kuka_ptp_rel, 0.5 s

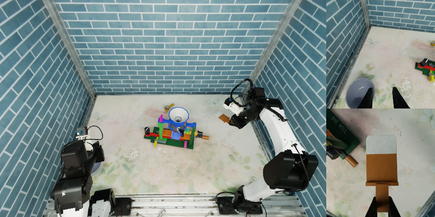R joints -7 90 87 -69 -15 -41, 344 -301 217, 32 23 -92, 60 -80 0, 15. L joints 10 29 54 -57 -2 -1, 187 341 293, 83 17 -53, 20 -98 1, 30. Camera -126 62 903, 64 -1 -77, -1 -100 1

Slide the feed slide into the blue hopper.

R: PTP_REL {A1 10.02, A2 6.75, A3 7.73, A4 -4.21, A5 -8.11, A6 -18.77}
R: GRIP(0.0)
L: GRIP(29.9)
